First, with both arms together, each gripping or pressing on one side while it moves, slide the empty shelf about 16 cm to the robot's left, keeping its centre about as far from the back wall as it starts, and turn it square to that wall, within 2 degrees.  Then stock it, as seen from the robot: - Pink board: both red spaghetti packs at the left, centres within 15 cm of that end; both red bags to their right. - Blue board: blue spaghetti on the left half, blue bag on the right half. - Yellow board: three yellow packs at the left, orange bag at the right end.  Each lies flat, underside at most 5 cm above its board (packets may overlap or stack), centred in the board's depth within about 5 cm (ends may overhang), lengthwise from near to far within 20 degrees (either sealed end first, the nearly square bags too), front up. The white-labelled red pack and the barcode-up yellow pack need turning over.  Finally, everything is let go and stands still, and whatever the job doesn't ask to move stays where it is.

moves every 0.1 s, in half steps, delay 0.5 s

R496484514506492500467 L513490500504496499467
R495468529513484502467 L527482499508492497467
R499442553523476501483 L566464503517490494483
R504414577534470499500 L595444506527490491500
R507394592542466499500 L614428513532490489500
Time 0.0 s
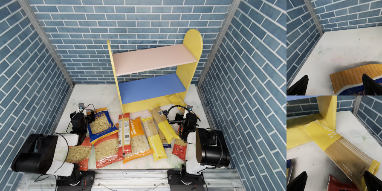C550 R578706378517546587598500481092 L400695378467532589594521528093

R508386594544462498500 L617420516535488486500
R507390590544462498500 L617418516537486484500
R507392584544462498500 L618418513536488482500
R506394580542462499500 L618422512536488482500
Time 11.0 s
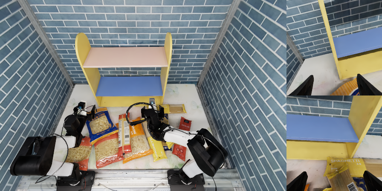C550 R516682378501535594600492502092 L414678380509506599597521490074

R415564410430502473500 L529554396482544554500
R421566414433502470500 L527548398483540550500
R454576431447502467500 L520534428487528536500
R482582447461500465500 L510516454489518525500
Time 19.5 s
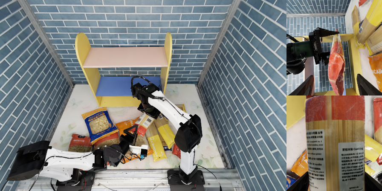C550 R515676361516597519584497445081 L496668335552509585496600492074

L501508502499502503460
R497500497 L499506503498502501464
R498500494 L498510501499502503472
R500502494 L497510499500504506475
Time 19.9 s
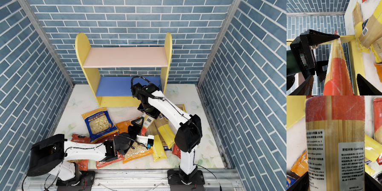C550 R515676361516597519584497445081 L503671346552511585494599490065

R500502494 L497508497500504506475
R500502494 L497508497501504504476
R502498493499498498514 L497508497
R504494492499498496513 L497508497
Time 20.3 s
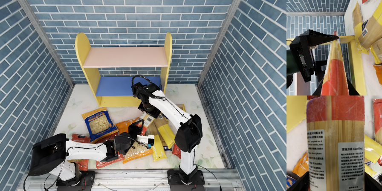C550 R516676362515597520583499444081 L504671346552511585496599490026

R506470494503498495512 L497508497
R507446496508500491500 L497492499
R508430504514498491500 L501464502503498484490
R508430506516496486500 L504444507504496475490
R509472510516490491500 L496438508498492461490
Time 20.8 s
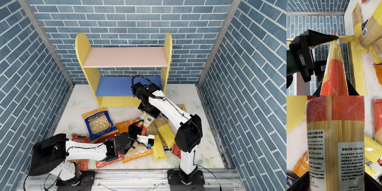C550 R516676362516597520583498444086 L503672346552512585494599489025

R509508514516484492500 L490434508490490451490
R513534513518478498500 L471414508475484424490
R507528521528474508500 L452396508462478403490
R502516527533472516500 L433378507448474382490
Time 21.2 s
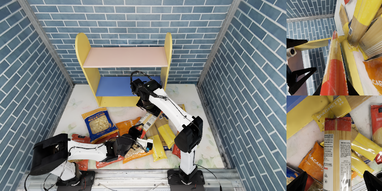C550 R515666362514595526584503446092 L503680345553521582482597487025

R496510531536472520500 L423378504441472372490
R488514534532470527500 L418384502435474368490
R492536526523468526500 L415374505438472363490
R494552519514464529500 L407354512440470356490
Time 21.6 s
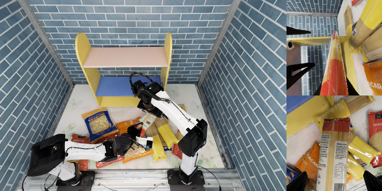C550 R517667360514594531588502453092 L501675345552518583500598479025

R497560511510462530500 L399328521443464348490
R504566505504458532500 L389298528446458339490
R511578496501456529500 L373266538449448327490
R516590486496452527500 L352234549452436316490
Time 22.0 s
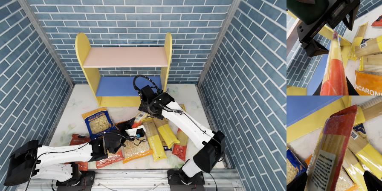C550 R515666360493587549593524471092 L492662344553516583550574454025

R515608476491450524500 L337206556455428308490
R519624468485454513500 L324182560461420300490
R518638458477458508500 L318160560467416292490
R522646453469470496500 L310140561476414289490
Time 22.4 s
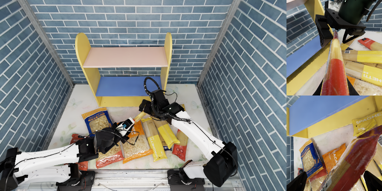C550 R510666364459572556584553493093 L488660338559528576572523435025

R521650449461478490500 L310122550488418285490
R505586471477484495500 L342178527498444311490
R499520496499490503500 L391298519492476355490
R497504503503494503500 L445416556486488414490
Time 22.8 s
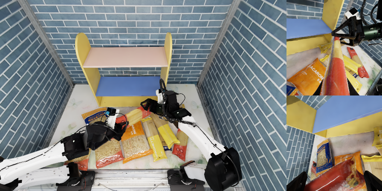C550 R510665368434551555569570518093 L480654337559537571580461454025

R497504505503496503500 L473476589486490452490
R497504505503496503500 L492502616489488478490
R498502507504496505500 L490498623497486491490
R498502507504496505500 L483478620504484492490
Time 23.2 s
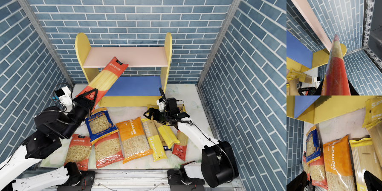C550 R514685361434564539572568510093 L452602345536491593522404483025

R498504507 L470446607515482489490
R497504503 L468428599523484486490
R498504501 L471428598525486487490
L476448594523492488490
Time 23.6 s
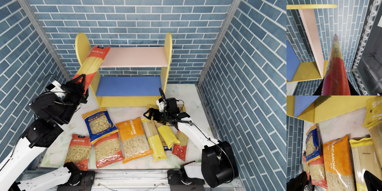C550 R514685361434564538572568511093 L442601362517494598500400494025

L482466592518496492490
L487486582515502493490
L489492575513504494490
L490490560514506491490
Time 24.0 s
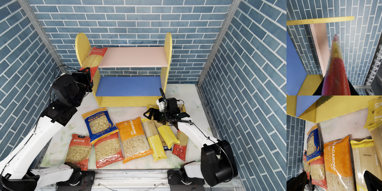C550 R514685362432563538571569513093 L437608383503503600502400503025

L490488547515506493490
L489498535509504495490
L488510527505504496490
L491512518
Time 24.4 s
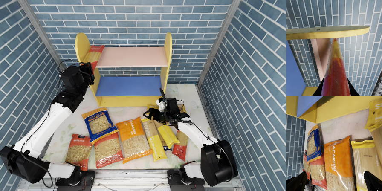C550 R514685362431562538571570514093 L432614399497507600502400507025

L494514513502502499490
L497514511
L499512511
L497512509
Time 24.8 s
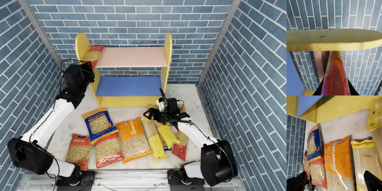C550 R514685362431562538571570514093 L430617406498505600499400505025

L497510509
L499510509
L499510509
L499510509
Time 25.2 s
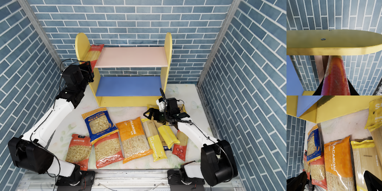C550 R514685362431562538571570514093 L429617406499505600498400505025

L499510509
L499510509
L500510506
L499510503
L499510503
L500510500
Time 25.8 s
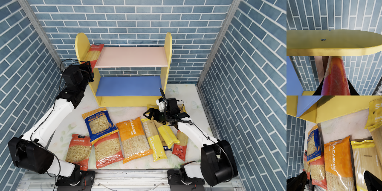C550 R514685362431562538571570514093 L429617407499504600498400504025

L500510500496500501540
L500510500496500501540
L501518502492500503532
L500546506480500504500
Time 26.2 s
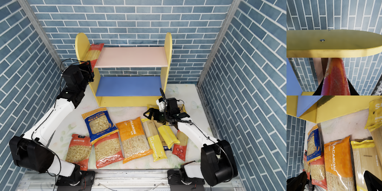C550 R514685362431562538571570514093 L429617407499503600498400503025

L500548506480500504500
L500548506480500504500
L500548506480500504500
L499548504480500504500
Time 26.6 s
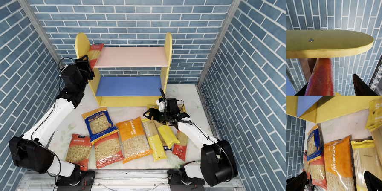C550 R514685362431562538571570514093 L429612407499495600496400495062

R500500500 L500550506480498504500
R499498503 L502552506478498505500
R489498506499502503500 L501556496478498505500
R482496508497504505500 L502562487477498506500
R461496515497504509500 L501566460477498506500
R444492521499502515500 L501570434475498506500
R428490524499502517500 L502566417475498506500
R425486529500502519500 L507524407489498504500
R422482532502504520500 L511492393
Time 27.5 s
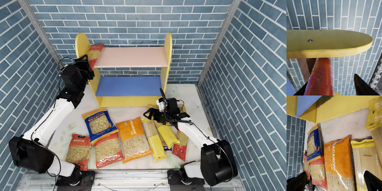C550 R514686362432562538571570512093 L429612407499495600496400495064

R421476535503504522500 L510494389499500503500
R420468537506504523500 L508494379499500504500
R418464540506504523500 L509494368500502506500
R418464540506504523500 L508508379496510527500
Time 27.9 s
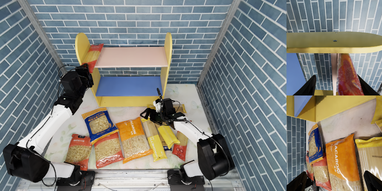C550 R507689362430562534568573506093 L427622399497507600499400507065

R418468538506502523500 L502524398492518547500
R417470536504502524500 L492576452480528585500
R416470534504502524500 L492624494467538616500
R414466533504504524500 L486660515457552632500
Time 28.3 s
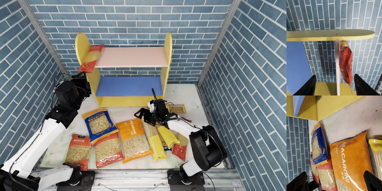C550 R497692364426559532563578501093 L428623382498510600501400510065

R414466533504504524500 L487670511454564633500
R416466532504504524500 L488668489456580626460
R416468532504502524500 L487666475457592618460
R418470531504502524500 L489660455463604605460
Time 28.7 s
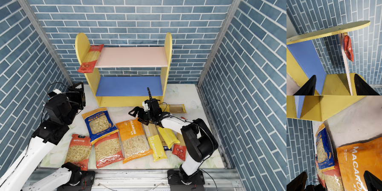C550 R487694367422555530557582497093 L426629368502516599526405515065

R415470530504502526500 L492656444467614591473
R415470528502502527500 L499640427478620573484
R414468526502502525500 L505624420485622558500
R418470525502502525500 L512598422496610537500
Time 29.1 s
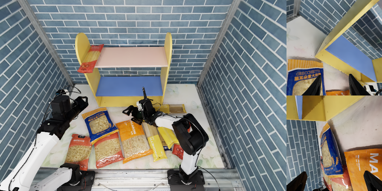C550 R476695369419551529551586493093 L417657369505548587580446525037

R422472524503502522500 L517576431501598523500
R439480518504502518500 L518546452504570511500
R452484514504502513500 L518528471504546505500
R467478509508500510500 L520508485505530503500
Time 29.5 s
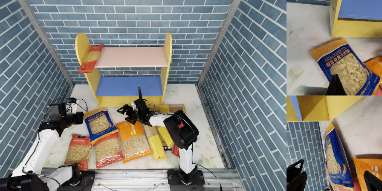C550 R466698372415546527544589488093 L409683361516573567599487490000

R473470509509500510500 L520502491504518499500
R476466510512500511500 L519498494503512495500
R476466510512500511500 L520498496502508493500
R476466510511500509500 L518498496502506493500
